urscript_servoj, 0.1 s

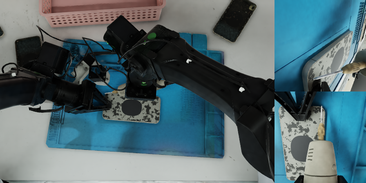R joints 45 114 88 -58 -4 -41, 270 -9 78, 4 13 -99, 100 -6 3, 35. L joints -21 107 42 -8 52 -23, 243 71 21, -10 -80 -59, -6 -58 81, 0. Camera -5 -6 859, 32 0 -95, 0 -100 0
servoj([0.7792, 1.9937, 1.5367, -1.0067, -0.0672, -0.7123]) # right
rq_move(152) # right
servoj([-0.3618, 1.8592, 0.7414, -0.1416, 0.9116, -0.4074]) # left
rq_move(255) # left

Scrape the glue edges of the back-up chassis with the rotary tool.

servoj([0.7739, 2.0064, 1.5132, -1.0130, -0.0716, -0.7114]) # right
rq_move(255) # right
servoj([-0.3611, 1.8660, 0.7412, -0.1355, 0.8718, -0.4150]) # left
